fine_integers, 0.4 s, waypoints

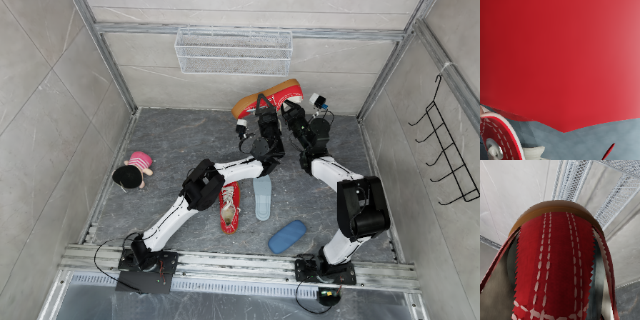R 478 -135 336, 82 52 22, 38 -22 -90, 5. L 484 -67 321, 89 28 37, -43 17 89, 86. Camera -174 -27 938, 56 3 -83, 6 -100 0
47765,-13483,33602,-13807,4383,-11693,477,48431,-6705,32138,6132,11551,13757,8566

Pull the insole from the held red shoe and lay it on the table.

47960,-13391,33950,-13162,3834,-11885,2100,48491,-6626,32182,6103,11536,13759,4502
